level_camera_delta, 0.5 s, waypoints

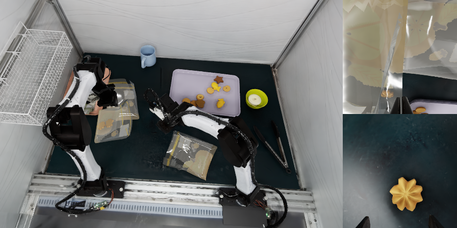R -14 914 425, -29 93 23, 63 0 78, 58. L -241 834 485, 27 96 -1, -1 1 100, 2. Camera 961, 2 88 47, 100 -2 0

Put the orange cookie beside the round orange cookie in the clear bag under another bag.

R490532518501489502501 L500500500500500500498
